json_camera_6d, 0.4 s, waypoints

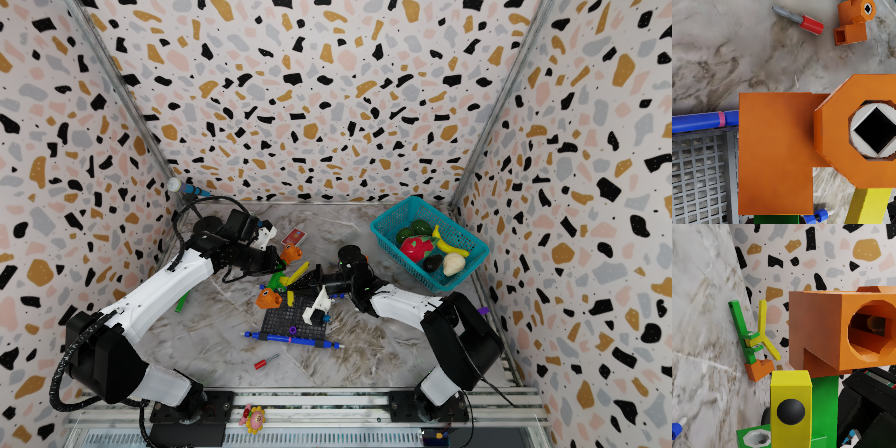R -116 173 753, -98 15 10, -18 -77 -61, 10. L -156 121 798, 53 32 79, 85 -24 -47, 16. Camera 889, 1 -64 -76
{"right": {"position": [-0.116, 0.173, 0.753], "rotation": [0.016, 0.619, -0.785, -0.184, -0.770, -0.611], "gripper": 0.010}, "left": {"position": [-0.156, 0.121, 0.798], "rotation": [-0.035, -0.918, 0.394, 0.849, -0.235, -0.473], "gripper": 0.016}}

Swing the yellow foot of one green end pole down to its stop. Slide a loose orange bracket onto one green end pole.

{"right": {"position": [-0.114, 0.173, 0.752], "rotation": [0.020, 0.647, -0.762, -0.097, -0.757, -0.646], "gripper": 0.000}, "left": {"position": [-0.159, 0.122, 0.797], "rotation": [-0.176, -0.852, 0.494, 0.599, -0.491, -0.633], "gripper": 0.000}}
